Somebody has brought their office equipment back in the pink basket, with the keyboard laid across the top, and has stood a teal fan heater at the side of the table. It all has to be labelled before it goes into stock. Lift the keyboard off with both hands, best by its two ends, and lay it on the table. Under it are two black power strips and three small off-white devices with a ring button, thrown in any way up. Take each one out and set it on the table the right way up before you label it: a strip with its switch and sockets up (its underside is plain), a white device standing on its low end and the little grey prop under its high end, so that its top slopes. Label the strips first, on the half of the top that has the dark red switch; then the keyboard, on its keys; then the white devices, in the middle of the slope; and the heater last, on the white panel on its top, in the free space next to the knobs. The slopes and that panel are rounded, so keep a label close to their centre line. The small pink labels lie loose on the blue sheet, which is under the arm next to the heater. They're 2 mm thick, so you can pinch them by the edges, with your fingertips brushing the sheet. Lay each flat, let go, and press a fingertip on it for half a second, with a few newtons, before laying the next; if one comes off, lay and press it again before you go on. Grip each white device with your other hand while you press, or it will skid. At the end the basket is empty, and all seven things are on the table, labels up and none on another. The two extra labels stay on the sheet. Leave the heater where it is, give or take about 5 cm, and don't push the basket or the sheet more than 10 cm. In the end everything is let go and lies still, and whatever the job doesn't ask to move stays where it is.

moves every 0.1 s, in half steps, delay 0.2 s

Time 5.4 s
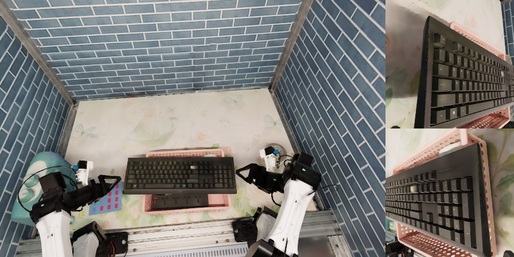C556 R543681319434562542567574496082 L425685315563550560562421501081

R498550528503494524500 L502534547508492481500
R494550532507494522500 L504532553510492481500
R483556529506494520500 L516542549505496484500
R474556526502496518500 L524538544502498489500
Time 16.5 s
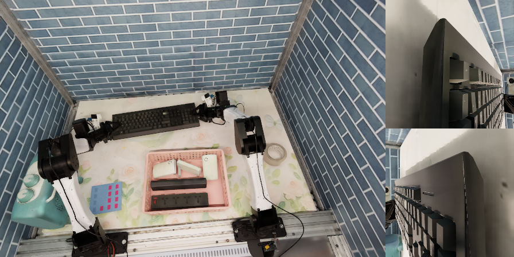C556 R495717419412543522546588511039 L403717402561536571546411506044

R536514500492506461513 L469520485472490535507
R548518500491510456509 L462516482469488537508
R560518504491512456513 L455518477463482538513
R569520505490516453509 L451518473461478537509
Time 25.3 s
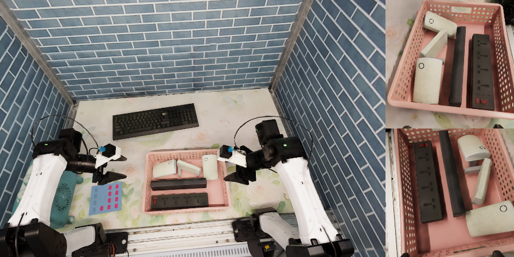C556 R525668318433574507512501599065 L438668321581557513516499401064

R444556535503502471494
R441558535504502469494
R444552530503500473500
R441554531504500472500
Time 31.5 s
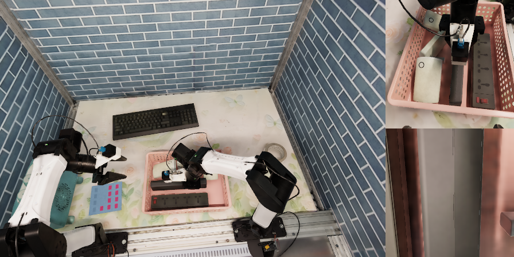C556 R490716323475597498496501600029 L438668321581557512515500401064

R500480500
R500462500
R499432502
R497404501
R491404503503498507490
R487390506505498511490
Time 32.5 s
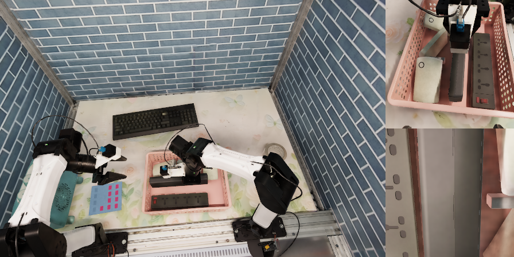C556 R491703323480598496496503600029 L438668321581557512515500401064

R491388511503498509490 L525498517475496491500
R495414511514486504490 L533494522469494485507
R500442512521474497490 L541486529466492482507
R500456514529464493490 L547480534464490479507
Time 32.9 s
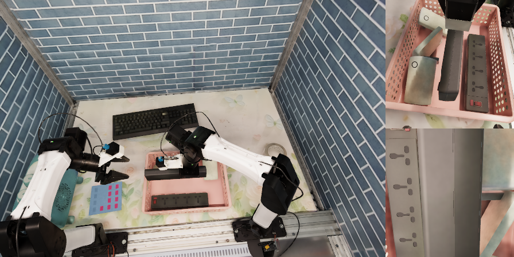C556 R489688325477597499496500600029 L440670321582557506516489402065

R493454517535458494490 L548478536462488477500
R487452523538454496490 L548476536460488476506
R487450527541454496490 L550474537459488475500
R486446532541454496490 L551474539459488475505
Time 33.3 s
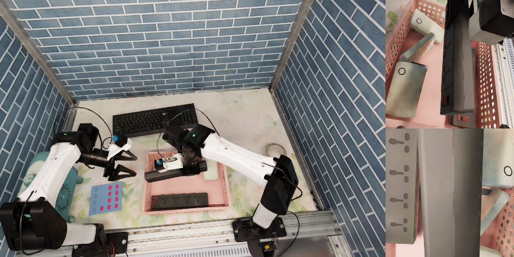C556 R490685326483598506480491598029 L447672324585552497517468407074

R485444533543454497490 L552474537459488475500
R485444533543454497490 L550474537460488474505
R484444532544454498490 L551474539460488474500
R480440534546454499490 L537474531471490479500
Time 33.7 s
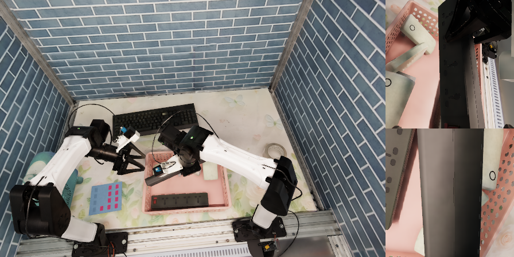C556 R489682328487598518459478588029 L454672328590543490517446417080

R479434536547454502490 L522474524484494485500
R480430537548454503490 L511474519496496488500
R482426538547454505490 L506476516501498491500
R486434529538466508490 L506478513503498492500
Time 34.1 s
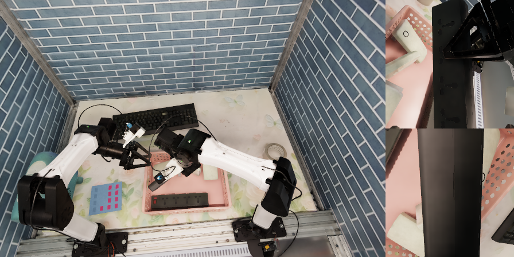C556 R488680331488595529438470573029 L459671331593536488516433428082

R487438527536470507490 L506480513503498492500
R486442524534472506490 L505484511503498492500
R485442523534472506490 L503490507
R485438526536472507490 L501496503
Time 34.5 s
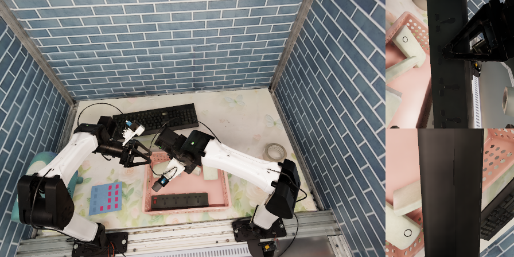C556 R487677334485591539426464556029 L459669332594533489515432428082

R485434526538470508490
R487432527538470508490
R487436523531478511490
R487440520524486514490
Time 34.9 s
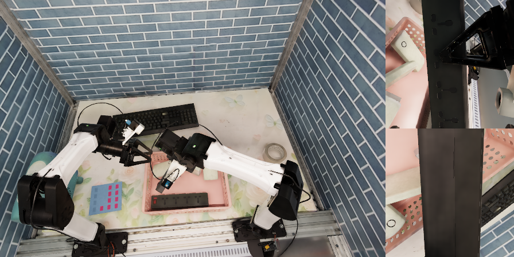C556 R486676335482588545417462541029 L459668333594532489514432428082

R486446517519494515490
R488448514516496515490
R491450513516498515490
R491450513516500515490
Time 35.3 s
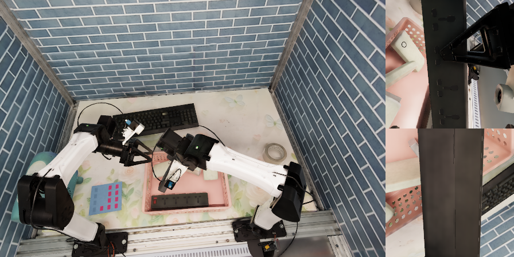C556 R486674336480585548414461532029 L459668333594531489514433428082

R492454512514500514490
R494468508509500511490
R494482506506500506490
R495494504
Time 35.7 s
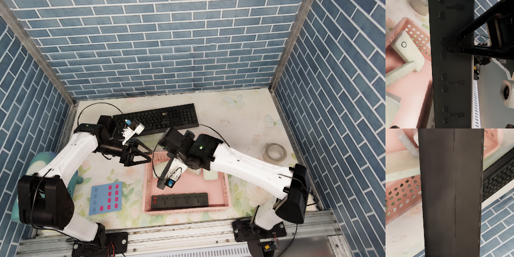C556 R485669337476582552415456530029 L459668333594531489514433428082

R496498502
hold
hold
hold
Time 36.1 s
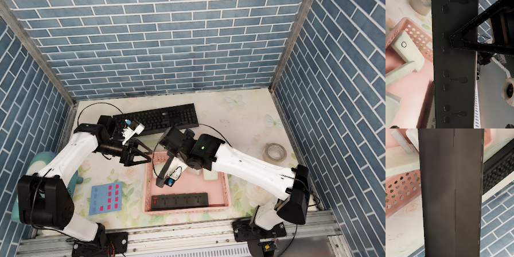C556 R485668338474580554416454529029 L459668333594531489514433428082

L527512489
L551524476
L562526471503500499500
L561514487506496499500
L553508511509492501500
L546510518508490503500
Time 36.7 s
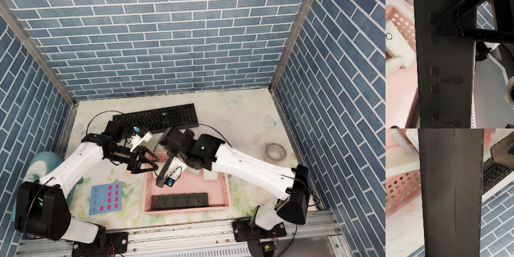C556 R485668338474580554416454529029 L467673326594531484511430429082

L530506520506490502500
L527504518506490502500
L523500515508492503500
L524502511508492503500
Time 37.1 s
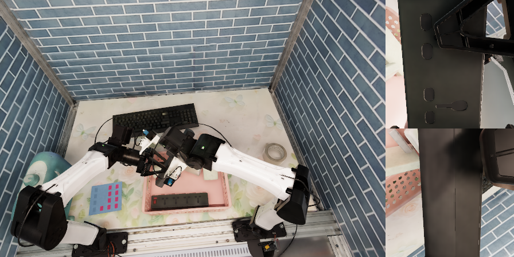C556 R485667338474580554416453529029 L474675326594531485512430429082

L521502509508494503500
L518504509506492502500
L517502511506492502500
L518502509506494502500
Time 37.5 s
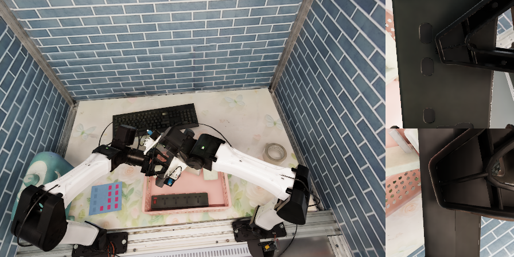C556 R485667338474580554416453529029 L477676326594531486512431429082

L513500509507494500500
L508500510507494500500
L503502509506494502500
L503500509506494502500
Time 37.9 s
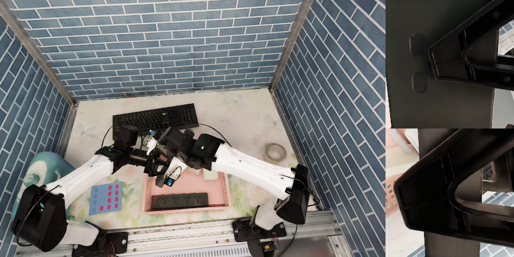C556 R485668338474580554416453529029 L479676326594530486512431429082

L502500508506494502500
L502500508506494502500
L500500507505494503500
L499498504504496501500
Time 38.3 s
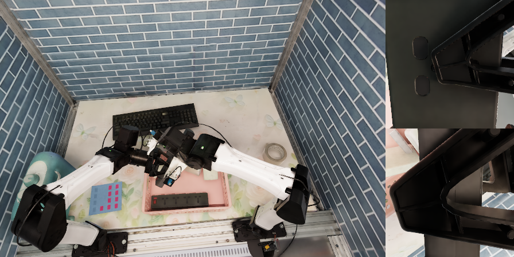C556 R485668338474580554416453529029 L480676326594531487513431429082

L501496503
hold
hold
hold
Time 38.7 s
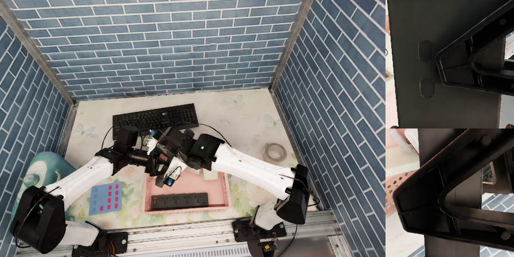C556 R485668338474580554416453529029 L480676327594531490515433427082

hold
L499500497499502502460
L499500497499502502460
L499500497499500502460
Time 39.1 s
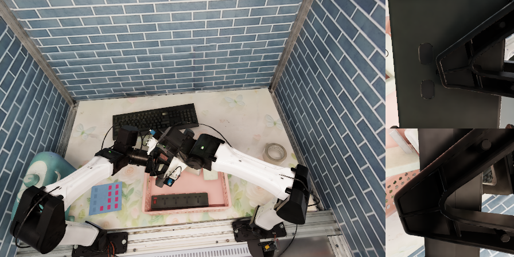C556 R485668338474580554416453529029 L480676327594531490515433427074

L501498496500502500460
L501498496500502500460
L499498497500502500460
R503498499500500500526
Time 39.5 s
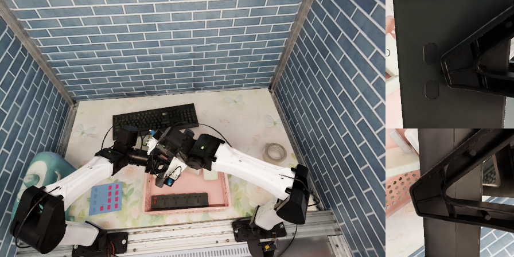C556 R485668338474580554416453529029 L480677328594532491516433427057

R504496498500500500526
R511474483500500500523 L498508506
R523462465 L498510518505502496490
R541454448494502494500 L485494531514498500490
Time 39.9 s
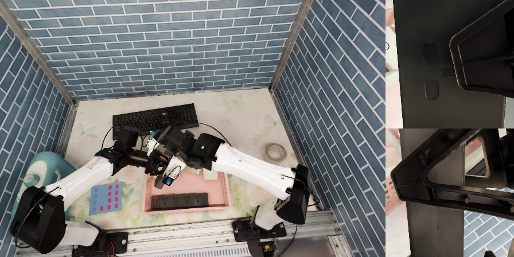C556 R484666338472579555418451529053 L479678326594534490517431429057

R553446437494504498500 L472478539520494506490
R550458449494504498500 L475474538519494508490
R555498467486516500500 L458464535528492512490
R553542485477526499500 L442460526537494517490
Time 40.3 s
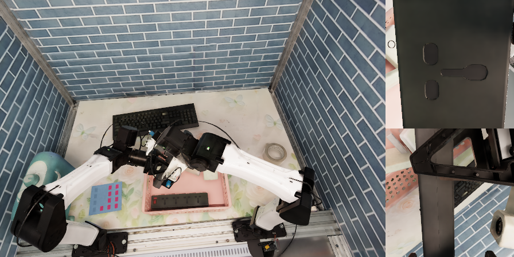C556 R484659333471578555419449529054 L478679327593536490518433428057

R544558491476524493500 L444464520532494514490
R542564491472526496500 L435462519537496517490
R539562492470528502500 L427468516539500521490
R537560491473524501500 L435474515533500519490
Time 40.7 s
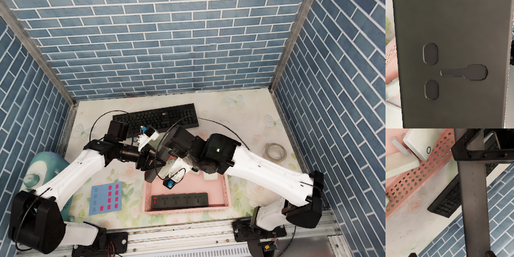C556 R489655331469578554426445538054 L469675332589546500528445422057

R535562490471524505500 L428478515533502522490
R531556489470526509500 L425482513533506526490
R528550490473524508500 L433482511531506523490
R525550490472524510500 L426484514531508525490
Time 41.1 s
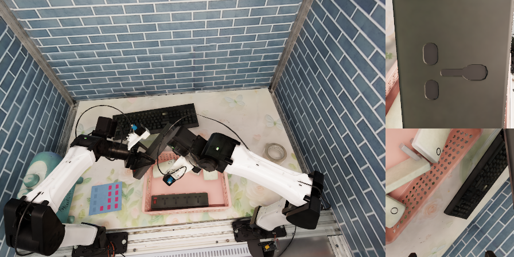C556 R491660332473582551433446551054 L460674334584554506534457416057

R525554490471526512500 L423492511527510528490
R527550489472524510500 L430492511524508525490
R527552489472524510495 L426498514520512528490
R525552488470526513495 L422508513518514531490
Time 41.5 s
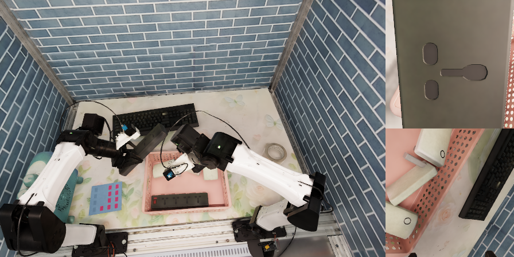C556 R494665333472584546447446566054 L446673336574566513537476410057

R525550488472524510500 L431508514514514526490
R525552488471524512500 L424516514513516528490
R523552487470526513500 L423520511512520529490
R524550485472524510500 L430518511508518527490
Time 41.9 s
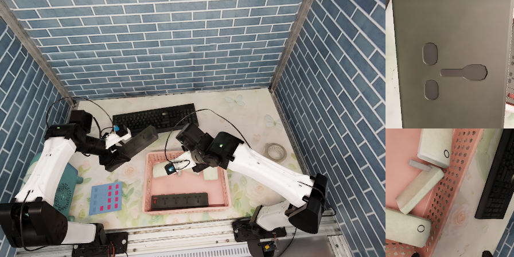C556 R496669334471586542461449577049 L435673338564575516535490407057

R524550485471524512500 L427526512507520529490
R522552485470526513500 L426532511506522530490
R524550485471524512500 L434532509502520526490
R523550484470524513500 L434544509501522527490
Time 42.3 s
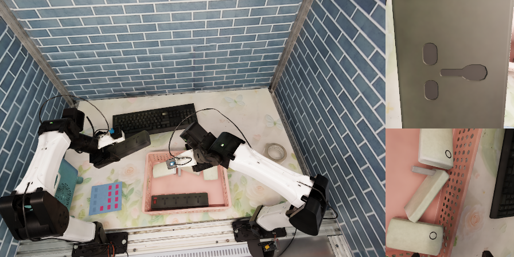C556 R497674335469587538475454585049 L424677340554583515526501403057

R521550483468526515500 L437554509500526526490
R521548483471522512500 L445548507499522523490
R521550483470524513500 L447560508496524524490
R520550484468526515500 L451572506495526526490
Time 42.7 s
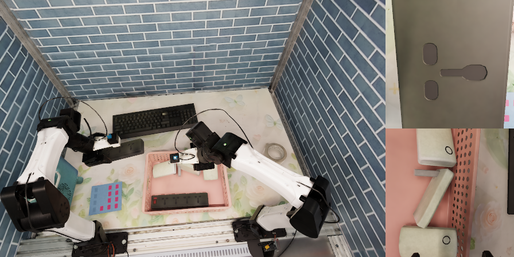C556 R499678336467588534491461592049 L415684341543590510514505401057

R521548483470524513500 L459568504494524520490
R519548482468524515500 L460580500490524519490
R519550482469526518500 L461586498487526520490
R519546479471522515500 L466574497489520517490
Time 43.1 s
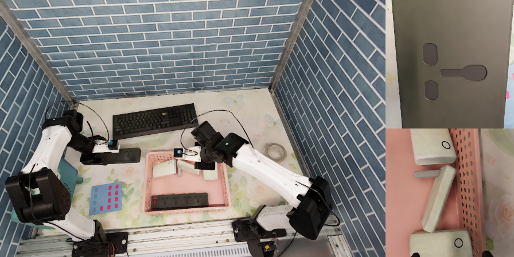C556 R501683337465588530506470595049 L409692343533594505499505400057

R518546480471522515495 L472576496491512511490
R515542481471522515495 L477568495494504506490
R518544480471522515500 L481566492493500503490
R514536478476514511500 L484552492493498500490
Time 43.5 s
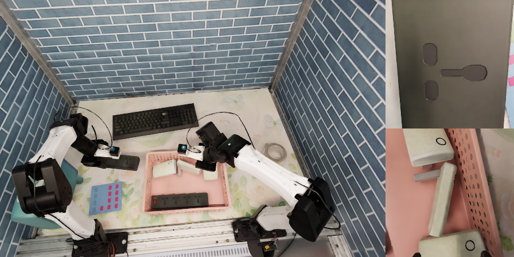C556 R503687338461588527520479596046 L405703344526597499488502401057

R513532477477512509500 L487546494493496500490
R513530477480510508500 L493540493494496498490
R515532477478510507500 L495542489491494499490
R517534475480508506500 L495540485491494499490
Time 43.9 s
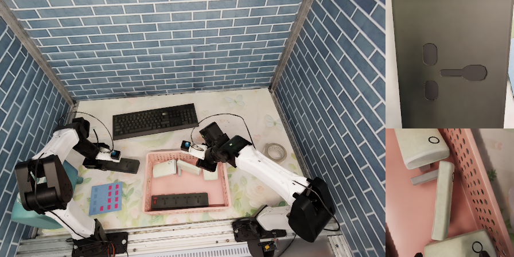C556 R503690338458587526530487594045 L403709344524597499486503401057

R514532476481508507500 L494538487491494499490
R514532476482506505500 L495534485491494499490
R514530476482506505500 L494534487489494498490
R514528476482506505500 L495534485489494498490
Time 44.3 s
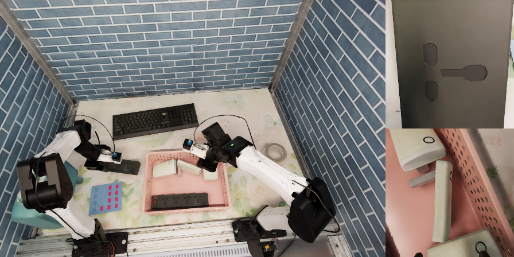C556 R504691339456586525536492593045 L403713344524597500486504401057

R514528476483504503500 L497530483489494498490
R513526473484502502500 L496524481489494498490
R512524474486500500500 L496518481489494498490
R513524473487500498500 L496516481489494498490
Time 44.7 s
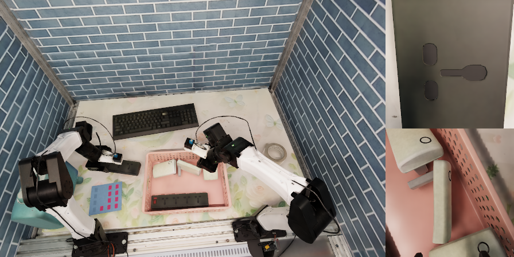C556 R504692339455586524539495592045 L403716345524597500486504401057

R513524473487498498500 L496516481489494498490
R513524473487498498500 L496516481489494498490
R511520476487498498500 L498514482489494498490
R509512482491498499500 L499510487491496499490
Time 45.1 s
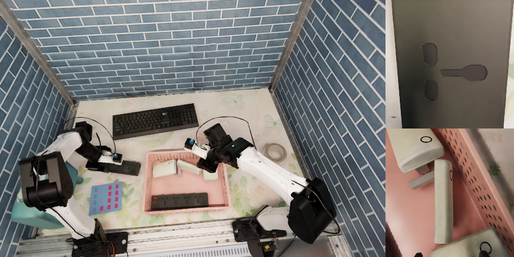C556 R505693338454586523540496592045 L402716344524597500486503401057

R506508487494498498500 L501504491494498498490
R506506492 L502500494
R503504495 L502498494
L502498497
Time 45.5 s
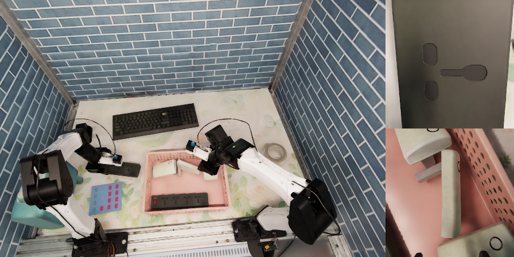C556 R506695336454587519539500592045 L402718343525597497487500401057

hold
hold
hold
hold
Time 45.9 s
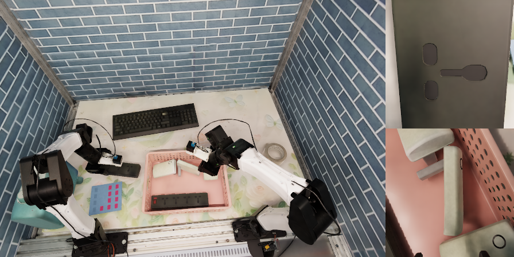C556 R506695335454587518539501592045 L402718342525597496487499401057

hold
R483522511499500502500 L501506503
R467546521496500502500 L501514503
R463550523 L501516503
R460554524 L499524504
R455546521 L499528504
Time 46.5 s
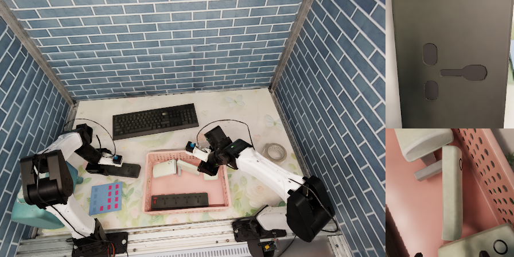C556 R505699337455588517539502592045 L402719342525597495488498401057

R452548521 L501524503504500501526
R452554521 L499518504504500501526
R457556522 L498510506504500501523
R456554524 L498508506
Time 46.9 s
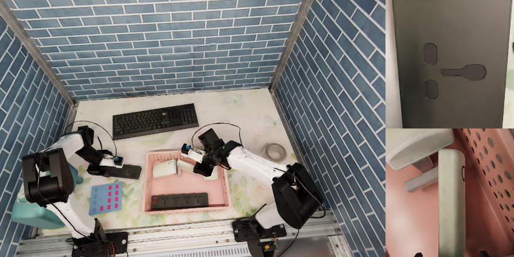C556 R500707338455588515538504592045 L402722342526597494488498401069

R467536521 L496478507
R476520518 L491450506
R484506513 L488428507
R488504511 L488420507
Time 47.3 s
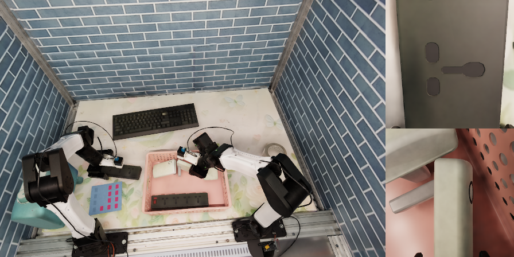C556 R496715340454588515538504592045 L402721342526596494488497401081

R491508506 L493424500
R492508504 L498448496
R493508503 L499458494
R498508503 L498464496
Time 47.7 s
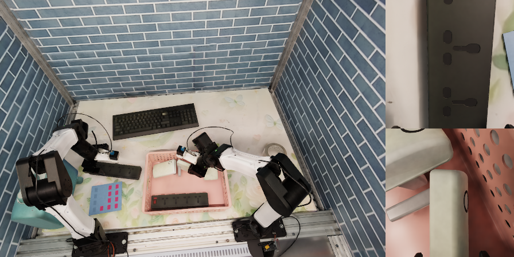C556 R495714341453587517539503592045 L400711343525597496490498401081

R498504503 L494460501506504502500
R499500502 L495460504508504503500
L495462504508504503500
L495466504508504503500
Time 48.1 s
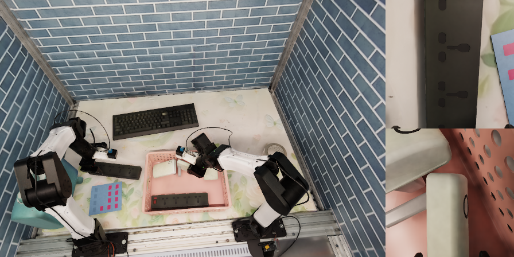C556 R494715341454587517540503592045 L400708342526596494490496401081

L495468504506504502500
L495468504508504503500
L497472505508504503500
L497478505508506503500
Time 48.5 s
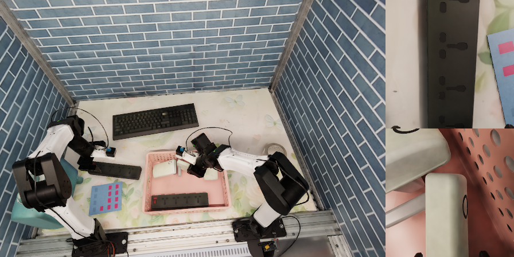C556 R494716341454587517540503592045 L400704342526596493490496401081

L497482505508506503500
L496484507508506503500
L496486507508504503500
L496486507509504501500
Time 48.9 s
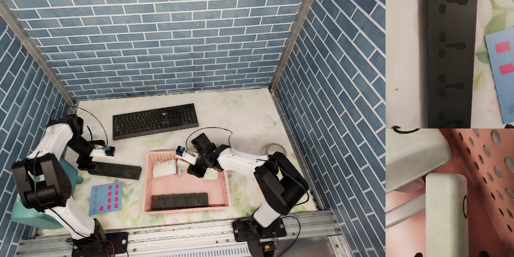C556 R494716341454587517540503592045 L400703342526596493490495401081

L496488507508504503500
L497490505508502503500
L498496506
L499500504
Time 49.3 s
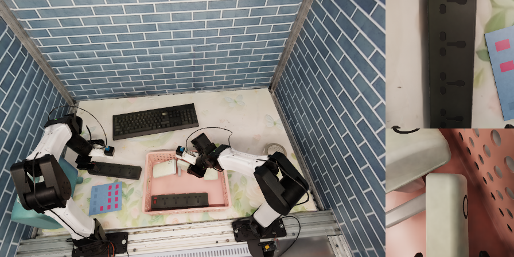C556 R494716341454587517540503592045 L399702342526596495489498401081

L499504504
L499504502
L499504502
hold
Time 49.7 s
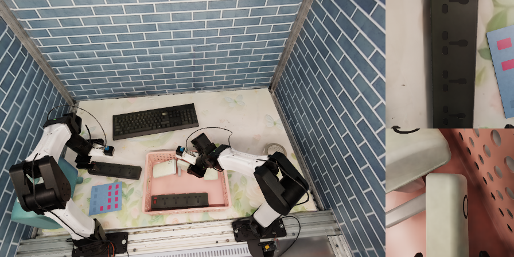C556 R494716341454587517540503592045 L399701343525597497488500401081

hold
L501504498
L501504496
L501502496
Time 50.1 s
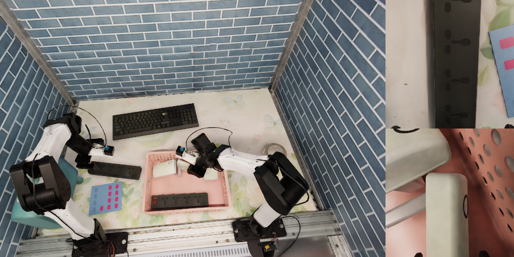C556 R494716341454587517540503592045 L399701343525597497488500401081

L501502496
R500500500500500500460 L501502496
R500500500500500500460 L501502496
R500500500500500500473 L501502496
R500500500500500500473
R500500500500500500473
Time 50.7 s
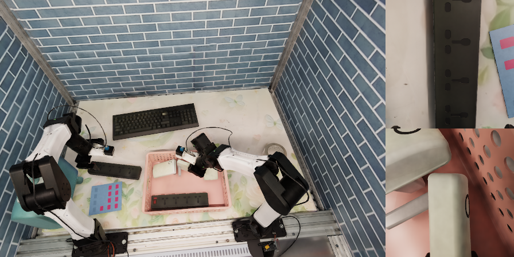C556 R494715341454587517540503592028 L399701343525597497488500401081

R500480500
R500460500
R499430502
R499406502
R500414500
R505418496 L522488493492490494500
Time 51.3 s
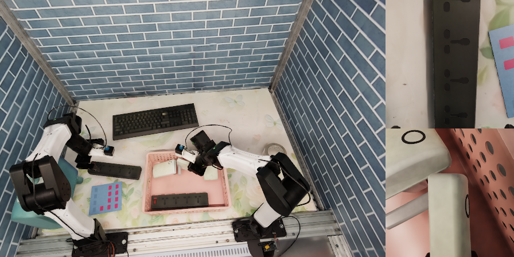C556 R494710342455588516540503592028 L399701343525597497488500401081

R508424491 L544474488486482488500
R508426491 L553466485484476487500
R499412487500498500490 L571450487483466482500
R490406482502494501490 L583438487481458478500
